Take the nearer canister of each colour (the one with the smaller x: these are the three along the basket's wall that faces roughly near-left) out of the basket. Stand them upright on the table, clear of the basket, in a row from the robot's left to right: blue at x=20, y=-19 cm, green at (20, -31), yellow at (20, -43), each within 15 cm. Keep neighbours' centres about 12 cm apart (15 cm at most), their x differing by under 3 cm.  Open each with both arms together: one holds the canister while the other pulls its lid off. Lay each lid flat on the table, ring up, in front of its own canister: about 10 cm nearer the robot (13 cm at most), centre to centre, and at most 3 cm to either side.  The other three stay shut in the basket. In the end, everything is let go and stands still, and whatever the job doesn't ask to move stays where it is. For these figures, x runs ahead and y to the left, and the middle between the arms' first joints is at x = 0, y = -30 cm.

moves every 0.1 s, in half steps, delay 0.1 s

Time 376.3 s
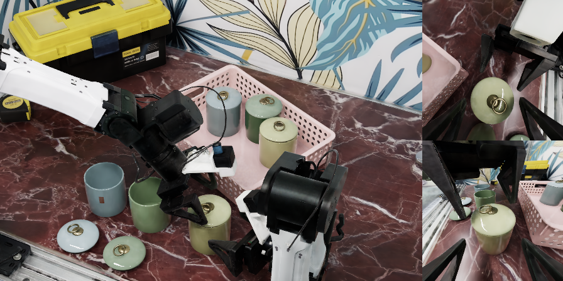C543 R505752462424521561563502578089 L497743467558580487479499402089

hold
hold
hold
hold
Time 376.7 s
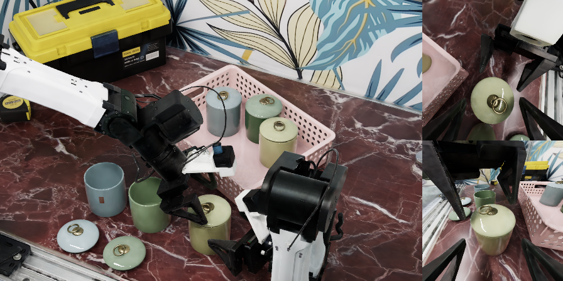C543 R505752462424521561563501578089 L497743467558580487479499402089

hold
hold
R497504499 L497506495500500500460
R496506501 L496508491501500502460
R492506503 L496510491500500500475
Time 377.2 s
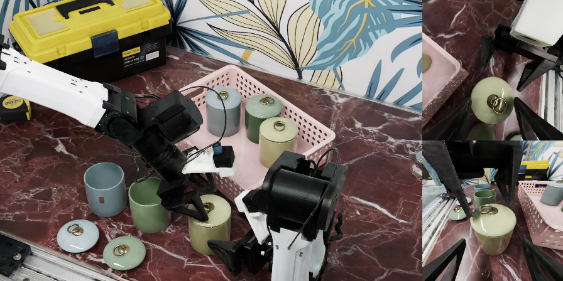C543 R504752462424522561563502578089 L497744467558580487479499402060

R491502508 L499504491
R490498514 L501502494
R490496518 L498502494
R491494520 L497502495501500502465
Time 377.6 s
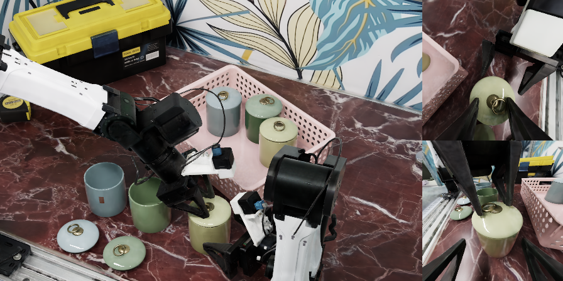C543 R502754462423522560562504579089 L497744467559580487480499402047

R490494521506502498500 L497502495501500502465
R490494521506502498500 L492510495502500506480
R491494523506502498500 L492510495501500504483
R488492522 L492508495501500504483
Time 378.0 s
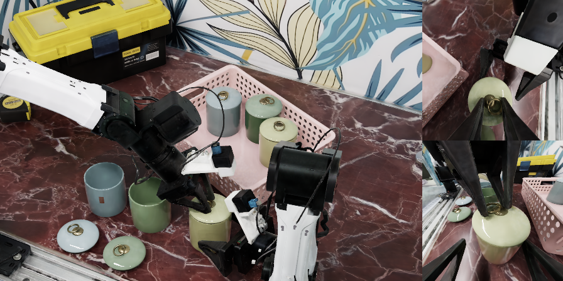C543 R500755464423523560562504578089 L497743467560579487479500402030

R485492521 L493504497501500504483
R484492523 L493502497
R483492521 L493500497
R485492517 L493500497
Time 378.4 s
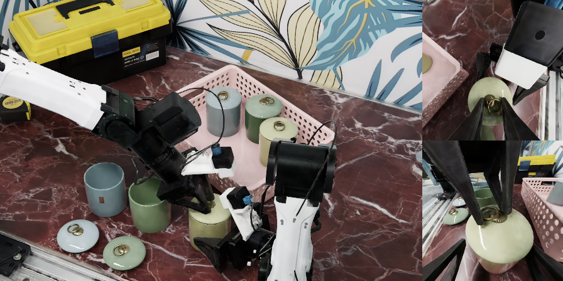C543 R498755467424523560563503578089 L497743466560579488480501402030

R487494516 L495500496
R492494513 L498500497
R493494512 L498500497
R498492508 L498500497
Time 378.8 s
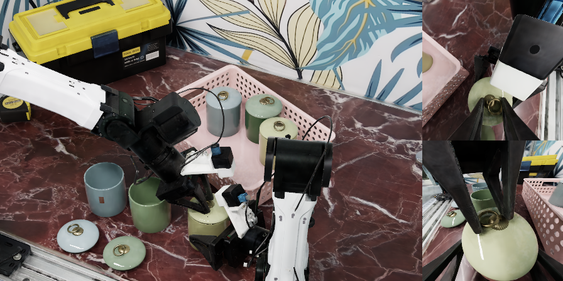C543 R496755468424523560562503578089 L497743467559580488480501402030

R500492507 L498500497
R500492507 L498500497
R500492507
R499494506503500501481
R499496503503500501481
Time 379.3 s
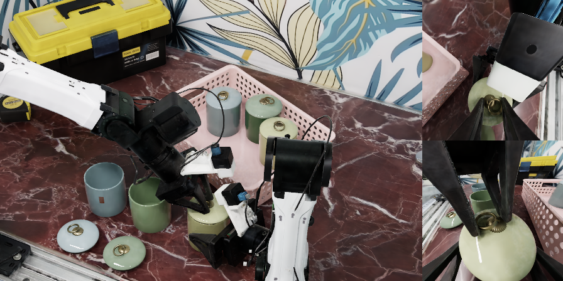C543 R496755469424522561563502578081 L496743466559580488480500402030

R500496500502500499490
R499496498503500501491
R499496498502500499491
R500496500502500499492
R500502500 L502494499
R500508500 L502488499
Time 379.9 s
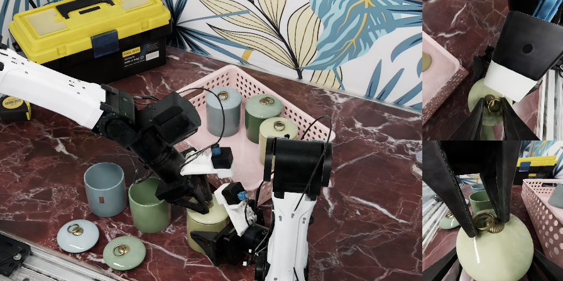C543 R496755469424522561563503578079 L496743466558580488480500402030

R500514500 L502480499
R501520502 L503474501
R504520502 L506468501
R507520503 L508464502
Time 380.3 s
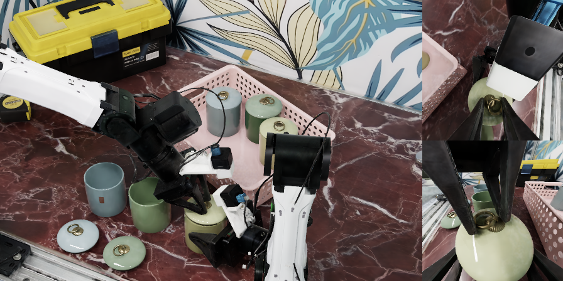C543 R494755468422520559560500580079 L495743466556582487479499402030

R509520503493506500490 L510462505500500493490
R511520502492506498490 L513464506502498492490
R511520502492508498490 L513468506502500492490
R510520505492508498490 L513470506502500489490
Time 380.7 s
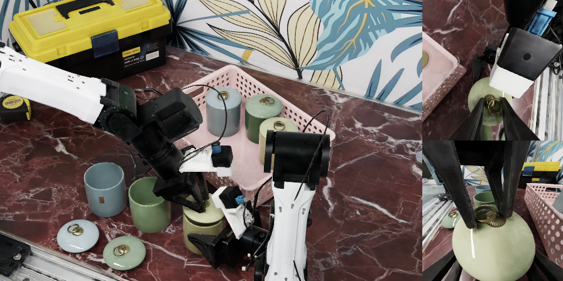C543 R494755468421519558559499581079 L495741465554583486479498402030

R508516502490506499490 L516472506502498489490
R508512502490506499490 L516474506503498486490
R508506502490506499490 L516474506503498486490
R508500502490506499490 L516474506504498488490
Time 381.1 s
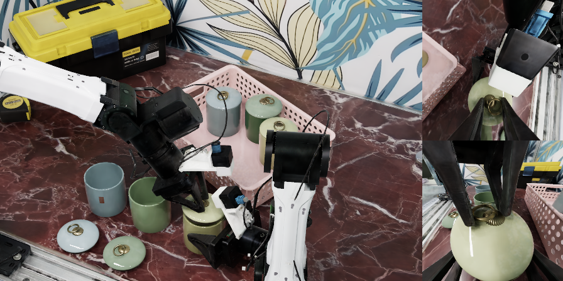C543 R494755468421519558559499580079 L494741465554583486479497402030

R508496502492506498490 L516474506502498489490
R506496501494504499490 L513478506502498489490
R503498498 L513482506502498492490
L510486505503500493490
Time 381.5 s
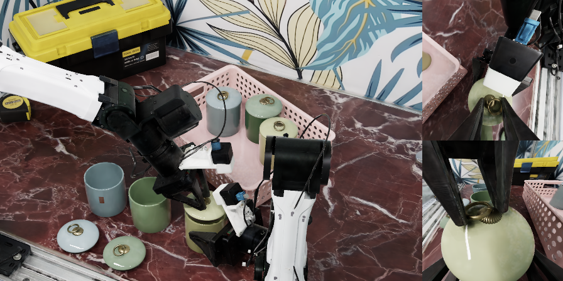C543 R495755469423522560562501579079 L495739465556582486479498402030

L506494506
L503498505
L502498503
hold
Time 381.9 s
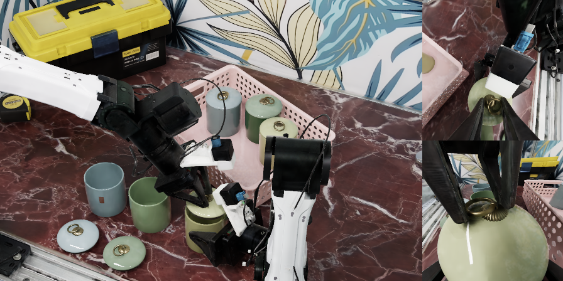C543 R495755469423522560562501579079 L496738466558580487479499402030

hold
hold
L498504501
L498504501
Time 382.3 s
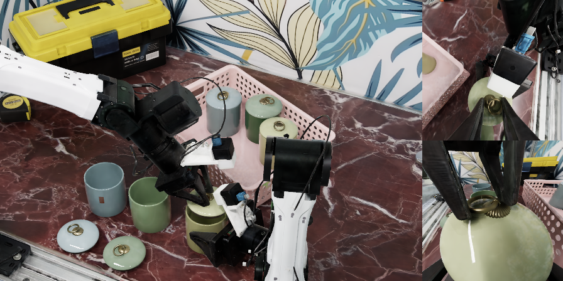C543 R495755469423522560562502578079 L497737466558580487479499402030

L497504499
L499504498
L499504498
L497504499
R500498500501500502514 L490500488
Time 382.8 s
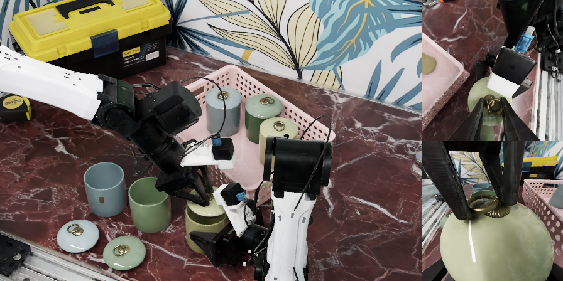C543 R495755469423522560562502578079 L497737466558580487479500402030

R502498499501500502511 L479496475
R505498497501500502509 L469494463
R506500494 L459496452
R509500492 L457508449498496504490
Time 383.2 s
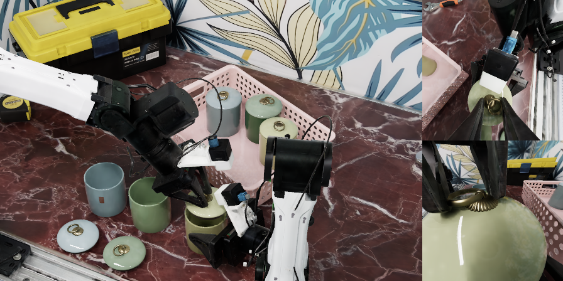C543 R496755468423522561562502578089 L495734461560579487477501403030

R511500491 L459518452497494507490
R512500490 L460524454498494508490
R510502486 L463522455497492507490
R511502483 L465518454498492504490
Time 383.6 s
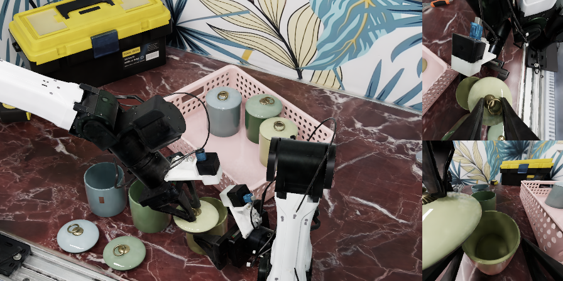C543 R498754467424521561563502578089 L490735453559579486476501403030

R511502483 L466518455498492504490
R522498476 L471520459499492503490
R531498468 L475526461499492503490
R550494467491500497500 L482546476499492503490
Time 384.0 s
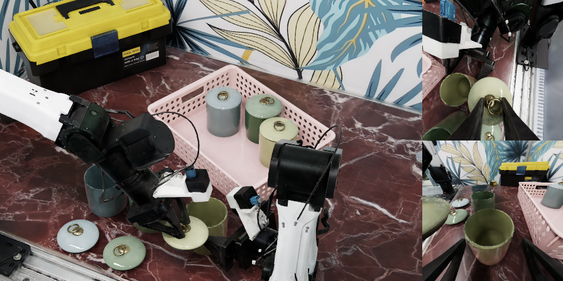C543 R502752466425520563564499577089 L486736445558580485475500403030

R559496466485502495500 L488562486498492501490
R547502469480500499500 L496560498498492501490
R550510470471504503500 L501566502500492500490
R552510471467508505500 L506570501
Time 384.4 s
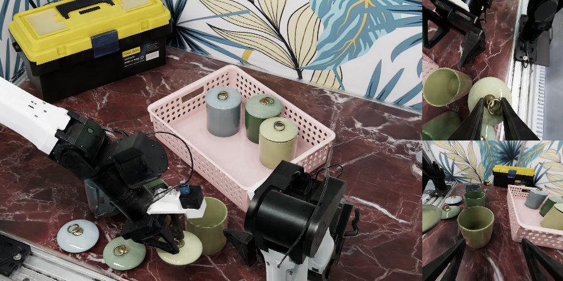C543 R514748466430523568568492573089 L484742442558580486477500403030

R548502475471510503500 L504580502
R524502475476504504500 L501568502
R511504476481502503500 L500560500
R508504483483502504500 L501554502
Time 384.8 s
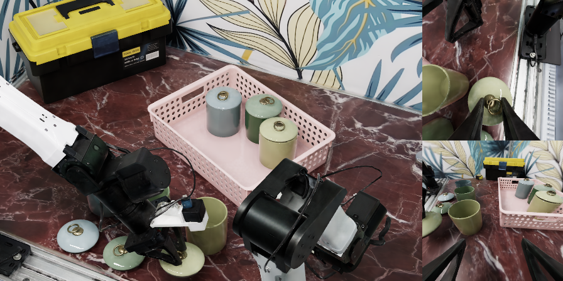C543 R523747464436530570573498568089 L485750442559580487478500403030

R515500490487502502500 L497558502
R516498495490502499500 L494554502499498506490
R507502496490500499500 L492550503499498506490
R498506494489500502500 L494544502
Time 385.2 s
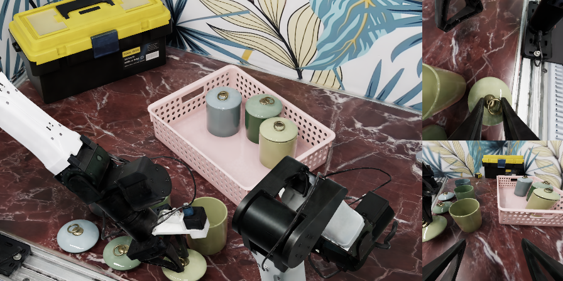C543 R526746464437533571574498567089 L485754442560579487478500403030

R497508495491500504500 L491546501
R498506497492500503500 L488546500500498507490
R498504497492500503500 L487544502500498507490
R498504497492500503500 L487538502500498507490
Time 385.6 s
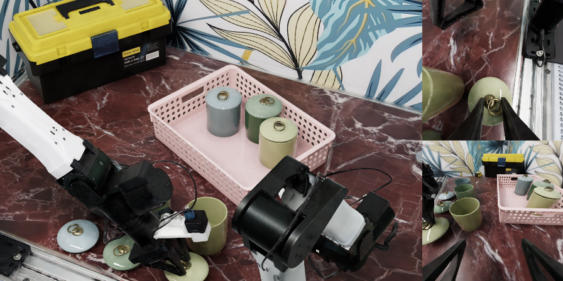C543 R526747463437534570574499567089 L486756441560579486478500403030

R499504498495500503500 L485536503500498507490
L485534503500498507490
L485534503500498507490
L485530503501498509521
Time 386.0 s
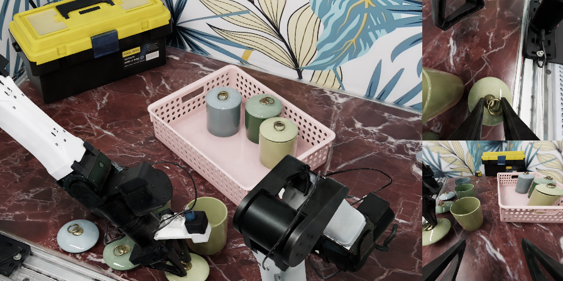C543 R526747463437535570575502567089 L486756441561578486478500403030

L485524503501498509521
L485520503501498509517
L485520503500498507500
L486520504500498507500
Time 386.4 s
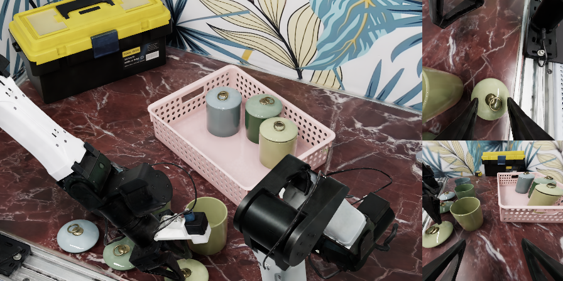C543 R526747463437535569574502567089 L486757441561578486478500403049

L486520504500498507500
L485520503500498507500
L485520503500498507500
L485520503500498507500
L489516502502498506500
L494510502
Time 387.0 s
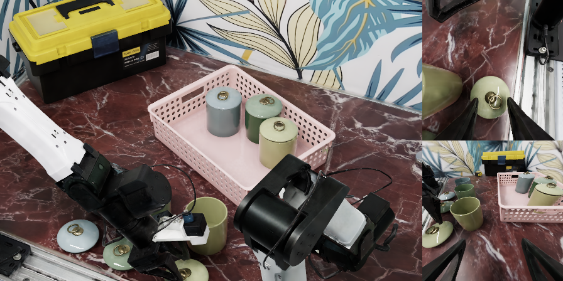C543 R526748463437535569574502567089 L485758442560579487478500402049

L497508502
L495506503
L497504502
hold
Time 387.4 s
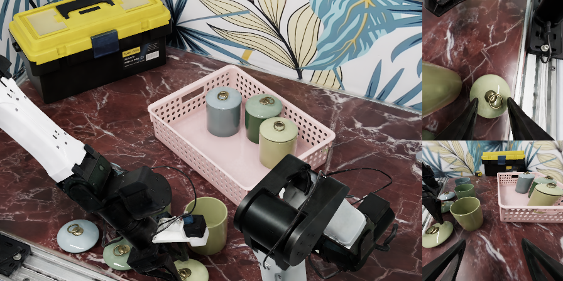C543 R526748463437535569574502567089 L484759442559580487479500402049

hold
hold
hold
hold
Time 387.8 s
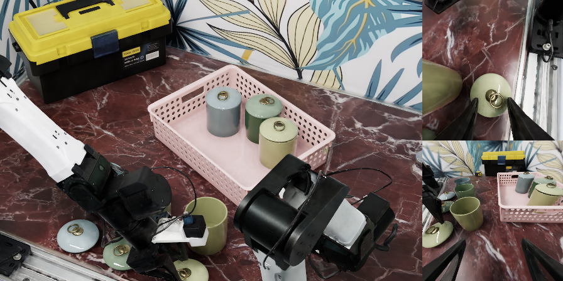C543 R526747463437535570574502567089 L484760442558580488479500402049

L496472498
L489444498
L487400499
L495358496497500492500
L496344512496500491540
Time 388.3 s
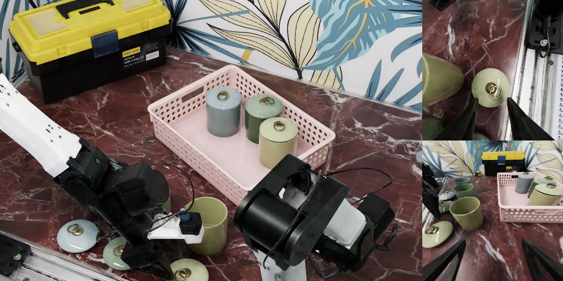C543 R526747463437535570574502567089 L482754442556582488479500402049

L484358530498500497540
L463386560501502504522
L454400583502502506500
L448408589501506504500
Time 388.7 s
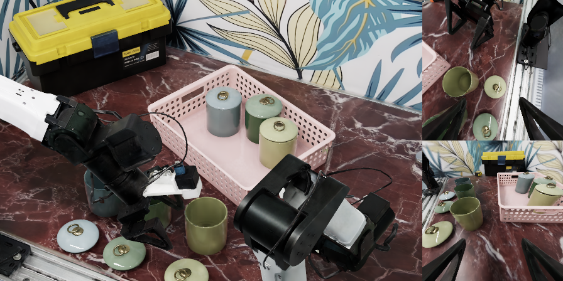C543 R526747463437535570574502567089 L481731450560580490483500402088

L448408582499510503500
L458424553498512501500
L466440532498514501500
L476462506497514499500
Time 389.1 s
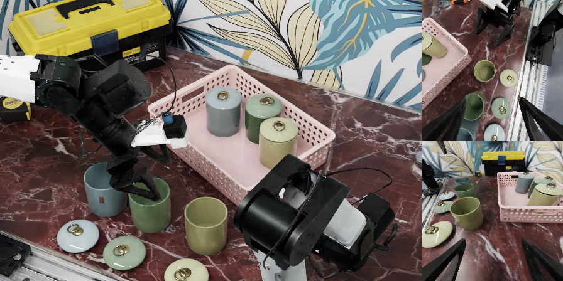C543 R526747463437535570574502567089 L477721463559581491484501401088

L483472497496512498500
L491474494497510495500
L497470492497508492500
L499468496499506491500
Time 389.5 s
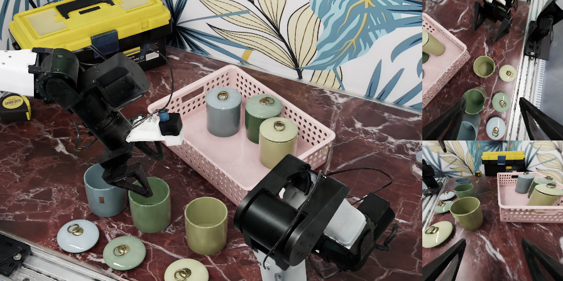C543 R526747463437535570574502567089 L474721463555583488481499402088

L502466496498504489500
L503470498498504489500
L502478499500502493500
L502492499
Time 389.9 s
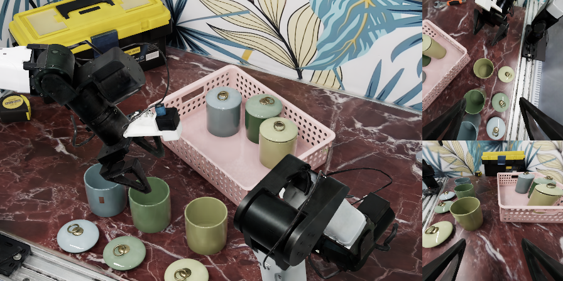C543 R526747463437535570574502567089 L474718463558581487479499402088

hold
hold
hold
hold
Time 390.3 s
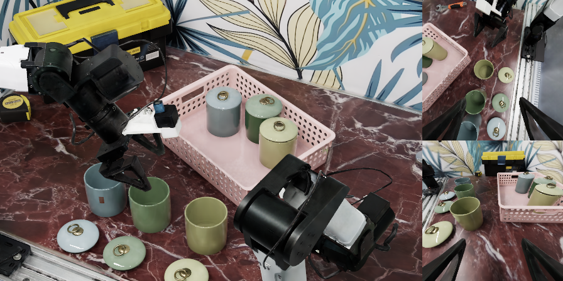C543 R526747463437535570574502567089 L474717463558580487479499402088

hold
hold
hold
hold
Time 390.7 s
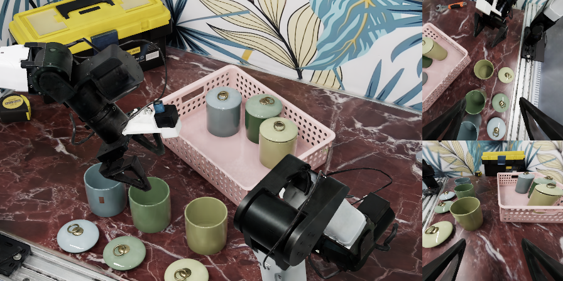C543 R526747463437535570574502567089 L474717463558580487479499402088

hold
hold
hold
hold
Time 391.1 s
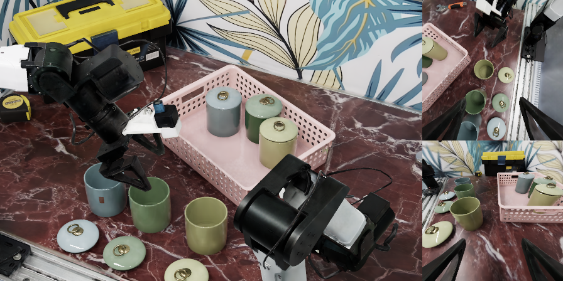C543 R526747463437535570574502567089 L474717463558580487479500402088

hold
hold
hold
hold
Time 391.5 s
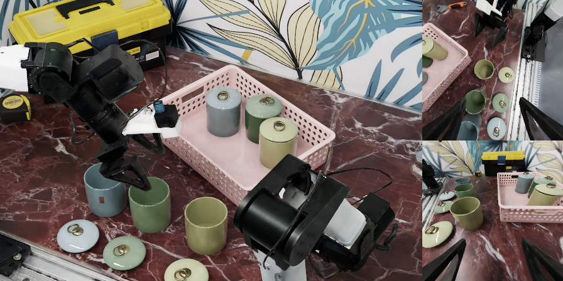C543 R526747463437535570574502567089 L474717463558580487479500402088

done
